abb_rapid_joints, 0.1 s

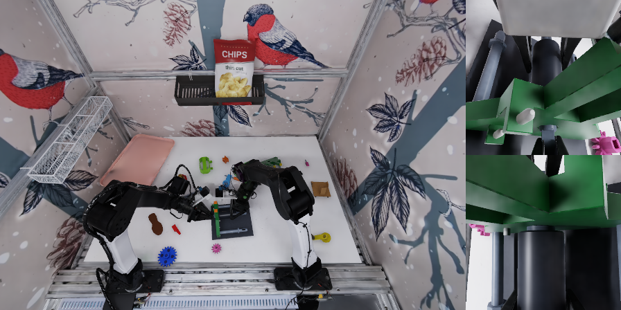R joints 29 121 82 -65 -38 -62, 238 -52 48, -47 45 -76, 86 6 -50, 32. L joints -23 106 44 -6 62 31, 232 42 49, -20 -87 -45, -86 -7 51, 10. Camera -127 -58 881, 64 0 -77, -1 -100 -1
T_ROB_R: MoveAbsJ [28.9,120.8,81.9,-65.1,-37.7,-62.1], vmax, fine, tool0;
T_ROB_R: g_MoveTo 31.8;
T_ROB_L: MoveAbsJ [-23.2,106.4,44.4,-6.1,61.8,31.0], vmax, fine, tool0;
T_ROB_L: g_MoveTo 9.7;

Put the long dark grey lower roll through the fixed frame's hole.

T_ROB_R: MoveAbsJ [29.1,120.9,82.0,-65.1,-37.8,-62.1], vmax, fine, tool0;
T_ROB_R: g_MoveTo 44.9;
T_ROB_L: MoveAbsJ [-23.2,106.4,44.4,-6.0,61.8,30.6], vmax, fine, tool0;
T_ROB_L: g_MoveTo 0.0;
